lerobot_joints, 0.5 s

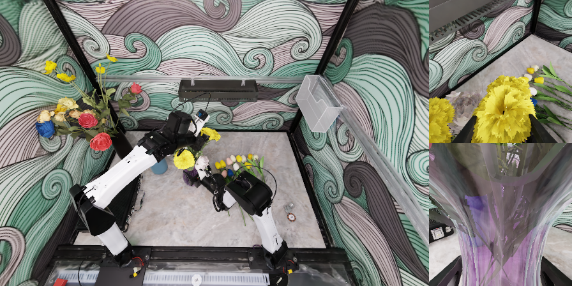R joints 43 123 45 80 -5 1, 369 55 126, 67 74 4, 74 -67 0, 80. L joints -40 99 106 -39 -5 6, 392 -9 343, 71 -48 -52, -62 -77 -15, 52. Camera -128 -65 886, 66 1 -75, 1 -100 0
{"right_j1.pos": 42.5, "right_j2.pos": 123.0, "right_j3.pos": 45.0, "right_j4.pos": 80.1, "right_j5.pos": -5.4, "right_j6.pos": 0.7, "right_grip.pos": 85, "left_j1.pos": -40.2, "left_j2.pos": 99.0, "left_j3.pos": 105.6, "left_j4.pos": -38.6, "left_j5.pos": -5.3, "left_j6.pos": 6.4, "left_grip.pos": 55}

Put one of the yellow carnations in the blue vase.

{"right_j1.pos": 42.5, "right_j2.pos": 123.0, "right_j3.pos": 45.0, "right_j4.pos": 80.1, "right_j5.pos": -5.4, "right_j6.pos": 0.7, "right_grip.pos": 64, "left_j1.pos": -40.4, "left_j2.pos": 94.8, "left_j3.pos": 119.8, "left_j4.pos": -48.4, "left_j5.pos": -7.2, "left_j6.pos": 3.5, "left_grip.pos": 52}
